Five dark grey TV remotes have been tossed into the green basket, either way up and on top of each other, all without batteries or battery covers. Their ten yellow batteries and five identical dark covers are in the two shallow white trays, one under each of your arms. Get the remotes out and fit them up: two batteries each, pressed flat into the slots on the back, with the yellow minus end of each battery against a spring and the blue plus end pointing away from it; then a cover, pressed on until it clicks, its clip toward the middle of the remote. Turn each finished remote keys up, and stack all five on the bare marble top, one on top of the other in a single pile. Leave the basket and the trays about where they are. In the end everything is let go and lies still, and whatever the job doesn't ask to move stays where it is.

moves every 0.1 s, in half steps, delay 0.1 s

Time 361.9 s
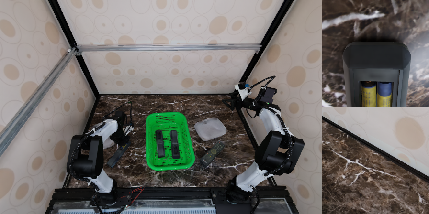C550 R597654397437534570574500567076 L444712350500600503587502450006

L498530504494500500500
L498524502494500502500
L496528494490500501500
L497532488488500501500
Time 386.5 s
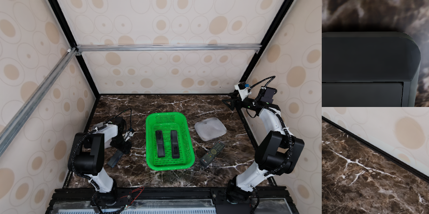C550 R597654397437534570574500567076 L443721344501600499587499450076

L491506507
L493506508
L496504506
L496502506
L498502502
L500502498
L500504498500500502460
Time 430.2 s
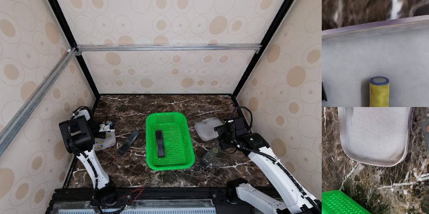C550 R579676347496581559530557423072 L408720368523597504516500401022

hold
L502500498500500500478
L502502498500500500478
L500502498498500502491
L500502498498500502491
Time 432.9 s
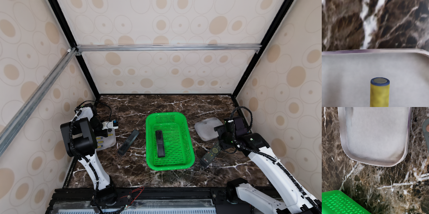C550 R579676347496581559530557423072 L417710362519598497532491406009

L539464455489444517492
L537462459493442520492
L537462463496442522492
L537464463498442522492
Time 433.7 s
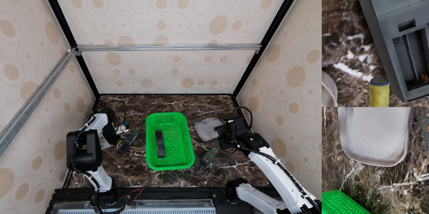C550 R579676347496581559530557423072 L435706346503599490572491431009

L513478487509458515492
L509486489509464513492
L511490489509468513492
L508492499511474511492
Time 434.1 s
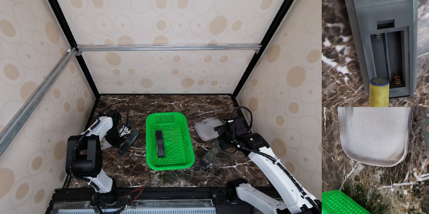C550 R579676347496581559530557423072 L439707341498599489583496444009

L502492506513478509492
L497494510514482507492
L497494512516486505492
L497494516516490505492
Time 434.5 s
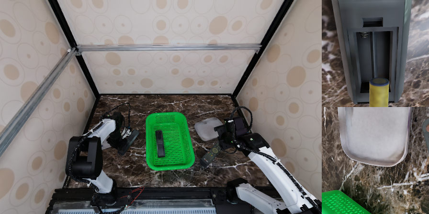C550 R579676347496581559530557423072 L441709339496599489587498451009

L495496520514494503492
L494492522514496503492
L493488520512498503492
L493488518512498503492
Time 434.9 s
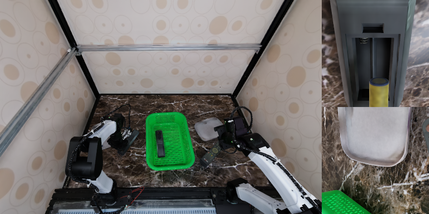C550 R579676347496581559530557423072 L441710340496599491588499453009

L493486516510498503492
L493486516510498503492
L493484516510498503492
L495484516510498503492
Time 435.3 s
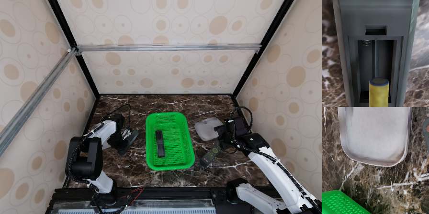C550 R579676347496581559530557423072 L441710340495600491588500453009

L495486514508500501492
L497488510506500500492
L497492508
L499494508
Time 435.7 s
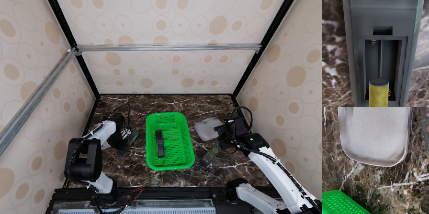C550 R579676347496581559530557423072 L440709341494600494588502453009

L500496506
L500498504
hold
hold
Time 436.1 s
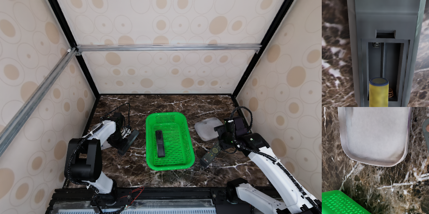C550 R579676347496581559530557423072 L440709342494600495588503453009

L500504502
L500506504
L500510504498502500491
L498514502
L498522500492502499491
L498528500490500499491
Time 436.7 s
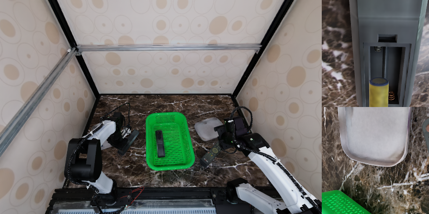C550 R579676347496581559530557423072 L440709342494600496588503453009

L498528498488500499491
L498528498490500499491
L500526500492500499491
L500524500494500500491
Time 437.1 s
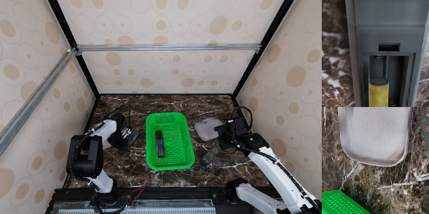C550 R579676347496581559530557423072 L440712343494600493588502453009

L500520502
L502518504
L502516504498500500491
L502516504
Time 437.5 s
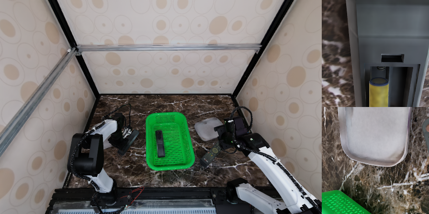C550 R579676347496581559530557423072 L440713344494600493588502453009

L502514500
L502514496
L500514496
L500514494
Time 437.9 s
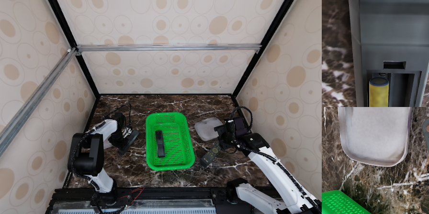C550 R579676347496581559530557423072 L440713344494600494588502453009

L500514494
L500514494
L500512494
L500508496
L500504496
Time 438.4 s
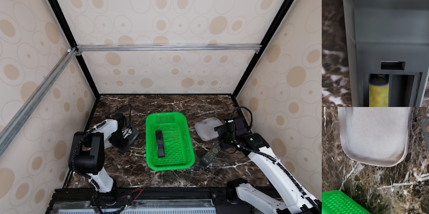C550 R579676347496581559530557423072 L440714344494600493588502453009

L500502496
L500500496
L500500496
L500500496
L500500496
L500500496
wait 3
L500500498500500500514
L500500498500500500507
hold
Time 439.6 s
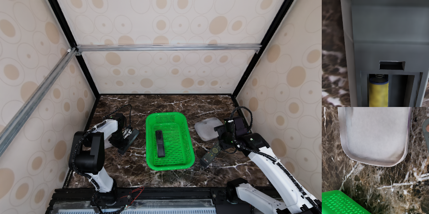C550 R579676347496581559530557423072 L440715344494600492588501453019

hold
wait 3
L500482502
L500468504
L500466504515500491500
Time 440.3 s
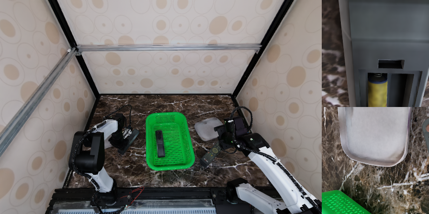C550 R579676347496581559530557423072 L440715343494599491588501453016

L501468510531500482500
L501474510544502477500
L503484510548504475500
L509490521552510476500
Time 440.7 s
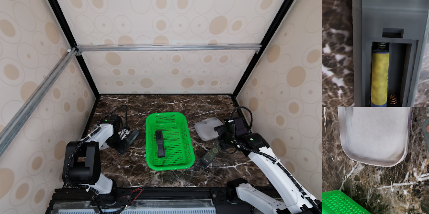C550 R579676347496581559530557423072 L439711341501600506589502455016

L512488529556512476500
L511490535543512483500
L511492537529512488500
L511500539517510493491
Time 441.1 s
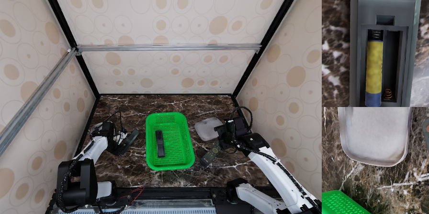C550 R579676347496581559530557423072 L439711341509597523589503454016

L508510529506508494491
L507516519500506494500
L505516514500504494500
L505510516502504496500
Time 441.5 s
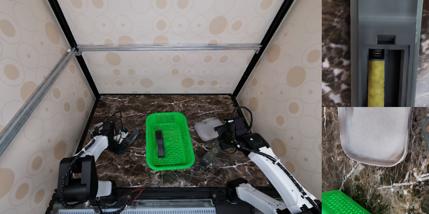C550 R579676347496581559530557423072 L440714342511597522588501453006

L505508516504504496500
L505514510498504496500
L506522504494504496500
L508526503492504495500
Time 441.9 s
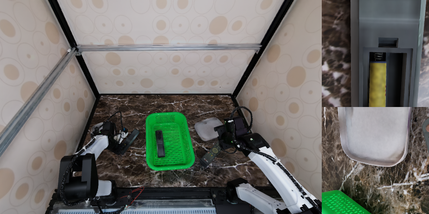C550 R579676347496581559530557423072 L440715343511597522588500453006

L508528499490504495500
L510524499492506495500
L510528497490506495500
L512526503494506496500
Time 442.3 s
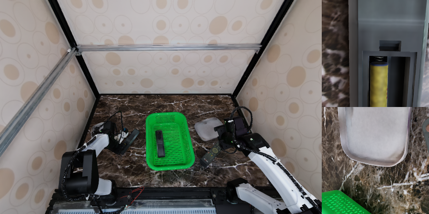C550 R579676347496581559530557423072 L440716343511598519588499453006

L511524509498504494500
L511522511500504494500
L513520517502506494500
L514518521505506492500
L514518523507506492500
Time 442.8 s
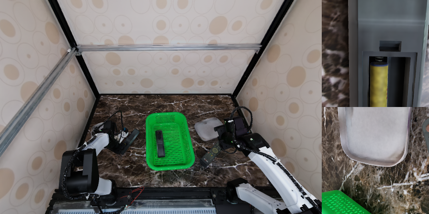C550 R579676347496581559530557423072 L440716343512598519588499453005

L515518519506506494500
L513518517504506494500
L511518515502506494500
L511518511502504494500
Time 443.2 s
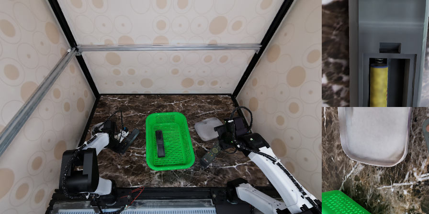C550 R579676347496581559530557423072 L440716345512597520588499453005

L511518511502504494500
L511518511502504494500
L511518509502506496500
L509518509500506496500
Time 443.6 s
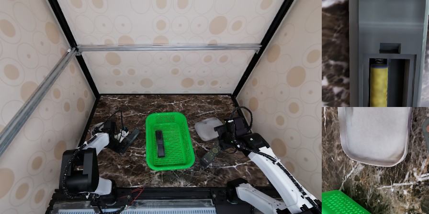C550 R579676347496581559530557423072 L440716345513597521588499453005

L510518507500506496500
L510518507500504496500
L508508505
L506498504504504498500
L504490502
L500480500506502500500
L500474500506502500500
L502472504506502500500
L500466504
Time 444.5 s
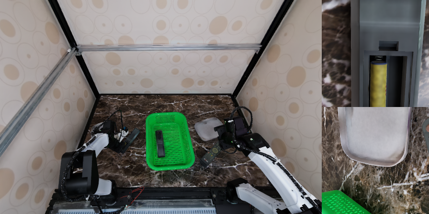C550 R579676347496581559530557423072 L440713345512597522588500453005

L499456508
L491442515506506504500
L483436519507512509500
L467446518503520516516
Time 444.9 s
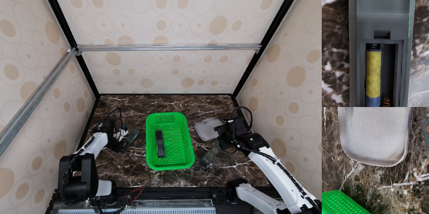C550 R579676347496581559530557423072 L440708345512597522587500451005

L453458513498526522516
L439470512494532528509
L433480513490538531500
L429486513486542531500
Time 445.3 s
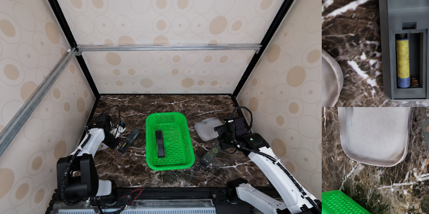C550 R579676347496581559530557423072 L432703346503598519581508442020

L427486513484544533500
L425484513482546531500
L425484513482548531500
L425484513478548528500
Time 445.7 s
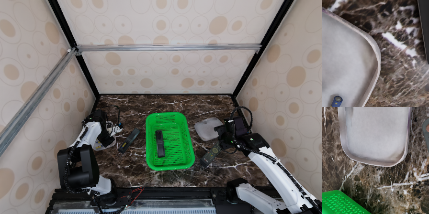C550 R579676347496581559530557423072 L421702348492599510567513427020

L429486511476546526500
L447488508481536519500
L454494505483532515500
L460496503483528513500
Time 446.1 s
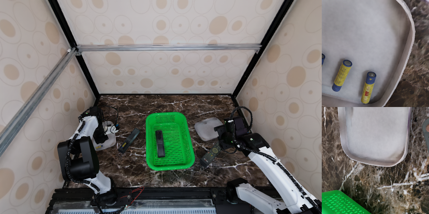C550 R579676347496581559530557423072 L413701349483598503552512416020

L461498507485526511500
L471498508489520509500
L475502506492518505500
L479504507492514505500
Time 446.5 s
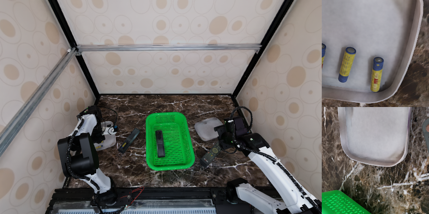C550 R579676347496581559530557423072 L409701349479598499544508410020

L479506509492514503500
L481506511494512504500
L485508511496510504500
L487510511500506504500
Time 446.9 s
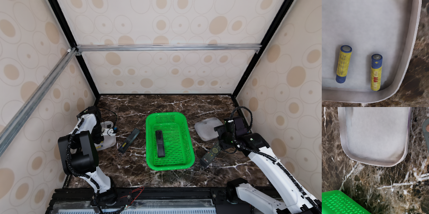C550 R579676347496581559530557423072 L407703349478597496540505408020

L489508513
L491506511
L493506508
L496506506
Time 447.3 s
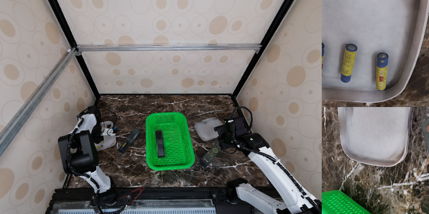C550 R579676347496581559530557423072 L406703350477597497539507408020

L496506504
L496506504
L496502504
L498500504
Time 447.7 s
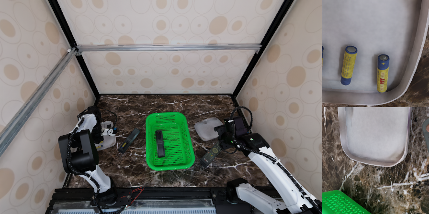C550 R579676347496581559530557423072 L406704350477597496538506408020

hold
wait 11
L502510498
L502522498
L504544498498502498500
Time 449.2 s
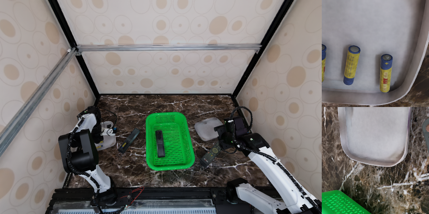C550 R579676347496581559530557423072 L405704351476597498538507408020

L507560492
L507564490494502498500
L507554492494502498500
L504542496
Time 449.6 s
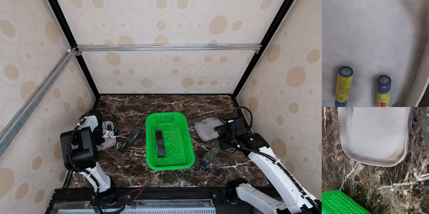C550 R579676347496581559530557423072 L406712351477597495538504408020

L504536496496500498500
L505532490494500498500
L505526490494500498500
L505524488494502498500
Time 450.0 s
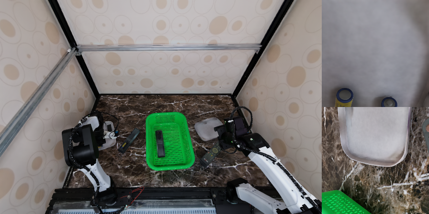C550 R579676347496581559530557423072 L405716351477597494538503407020

L505524488494502498500
L505526488494500498500
L507524486492502497500
L507520486494502498500
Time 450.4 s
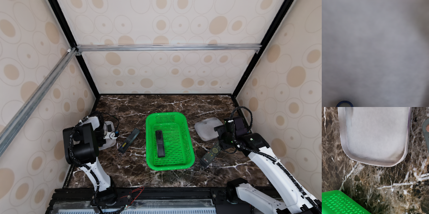C550 R579676347496581559530557423072 L405718352478597493538502407020

L507518486494500498500
L507518484494500498500
L507518484494500498500
L505518484494500498500
L505516484494500498500
L507518486494500498500
L507516486494502498500
L505516486494500498500
L505516484494500498500
L505500484498500500500
L507484484502500500500
L505484484500500500506
L505486484500500500506
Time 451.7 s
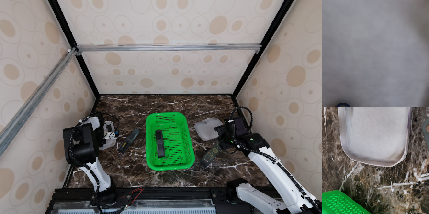C550 R579676347496581559530557423072 L406718351478597493538502407023

L503484490
L503482492
L502482494
L502482494
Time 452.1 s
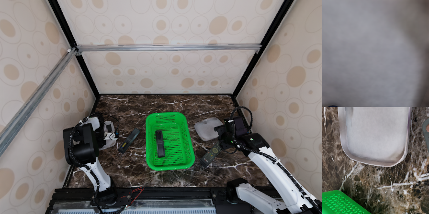C550 R579676347496581559530557423072 L406718350478597493538502407026

L502484494
L502488494
L500496496
hold
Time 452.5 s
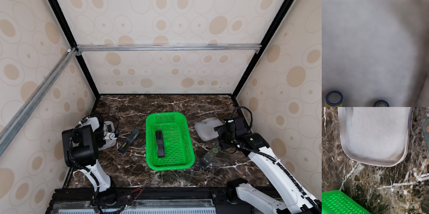C550 R579676347496581559530557423072 L406716350477597494538503407026

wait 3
L500506500
L502512502498500500500
L502518502
L500522504496500498500
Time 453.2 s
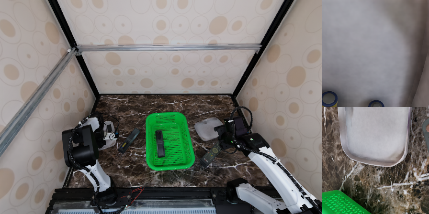C550 R579676347496581559530557423072 L406716349478597493538502407026

L500526504
L500526506
L499524508
L499520508
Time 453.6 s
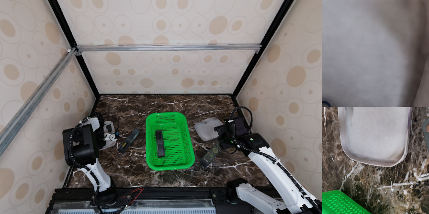C550 R579676347496581559530557423072 L406718349478597492538501407026

L500518506
L500516506
L500516504
L500514504
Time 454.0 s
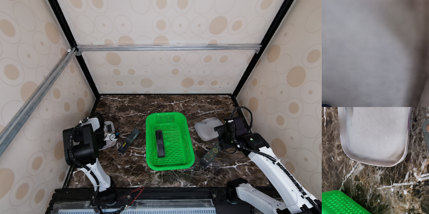C550 R579676347496581559530557423072 L406718349478597492538501407026

L500514504
L500512504
L500508504
L500502504
